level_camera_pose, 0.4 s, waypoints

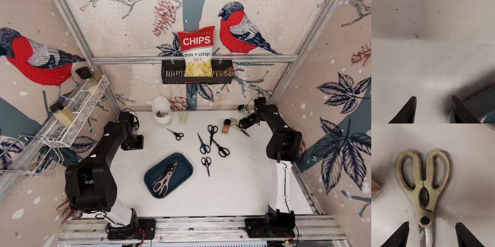R 384 751 621, -22 92 34, 83 0 55, 56. L -266 673 399, 0 98 22, 100 -2 8, 43. Camera 796, -1 77 64, 100 1 0
R596688405478592534583500555056 L434668350500598522600498508043

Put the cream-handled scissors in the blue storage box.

R595689406472590534580502561056 L434668350500598522600498508044
